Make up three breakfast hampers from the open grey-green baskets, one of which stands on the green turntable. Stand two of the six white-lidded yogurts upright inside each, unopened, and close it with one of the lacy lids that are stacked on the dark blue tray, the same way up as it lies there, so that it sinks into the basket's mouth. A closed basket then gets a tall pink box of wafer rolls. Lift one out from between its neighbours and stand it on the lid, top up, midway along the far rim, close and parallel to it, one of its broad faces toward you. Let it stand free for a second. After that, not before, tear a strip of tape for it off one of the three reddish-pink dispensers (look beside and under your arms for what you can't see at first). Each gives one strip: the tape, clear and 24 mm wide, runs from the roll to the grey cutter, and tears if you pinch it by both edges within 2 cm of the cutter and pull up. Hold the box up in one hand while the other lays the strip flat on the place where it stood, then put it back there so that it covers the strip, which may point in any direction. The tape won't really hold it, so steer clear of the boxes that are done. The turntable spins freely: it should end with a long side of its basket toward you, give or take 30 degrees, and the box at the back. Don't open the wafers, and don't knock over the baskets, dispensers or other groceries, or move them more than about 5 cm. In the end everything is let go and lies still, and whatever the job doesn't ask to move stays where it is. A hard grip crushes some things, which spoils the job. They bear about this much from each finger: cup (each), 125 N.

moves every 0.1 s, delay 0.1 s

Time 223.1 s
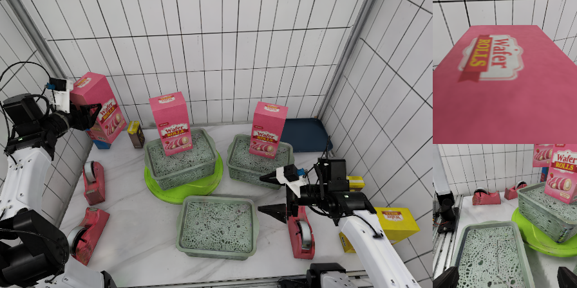C549 R536644333404523514514499599092 L404617393533520592594498467061

L517510469496514499490
L519509468496515499490
L521511467495516499490
L524512461495517499490
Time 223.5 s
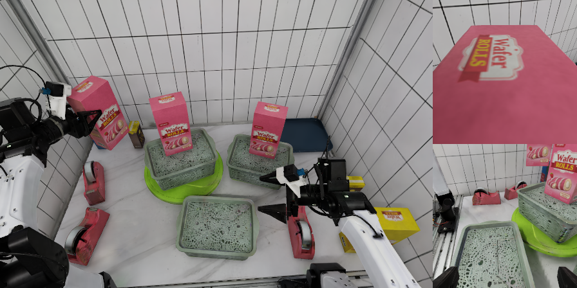C549 R536644333404523514514499599092 L409614382543521588590499456061

L519512469495514498490
L522511468496515498490
L524510468495517498490
L527511463495518498490
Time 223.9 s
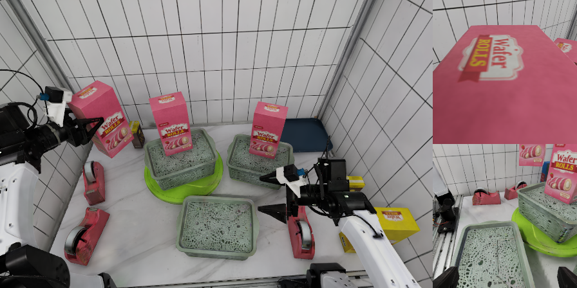C549 R536644333404523514514499599092 L416612373553521582584500446061

L521511471495515497490
L525507470496516497490
L529506469496517497490
L534505466496519497490
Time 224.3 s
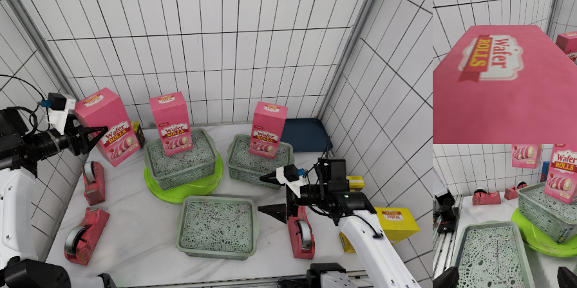C549 R536644333404523514514499599092 L423612364562523575577499436061

L528502473497516497490
L531500473498517497490
L534501472498518497490
L540502469497520496490
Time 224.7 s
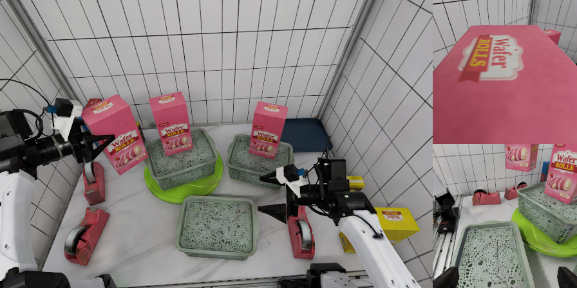C549 R536644333404523514514499599092 L431611357571524566568499427061

L531502475497517496490
L532503476498516496490
L534505476498517496490
L540507473497519496490
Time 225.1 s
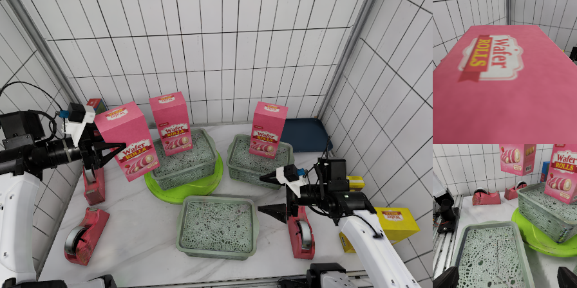C549 R536644333404523514514499599092 L442611350580524555556500417061

L531509479496515496490
L530515482494514496490
L532519484494515496490
L539520483494517496490
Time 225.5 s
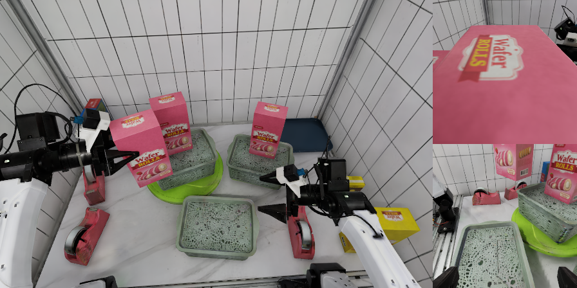C549 R536644333404523514514499599092 L453611344587524543544501410061

L529515488495513496490
L528516491495511497490
L530519492496511497490
L538523491495513498490
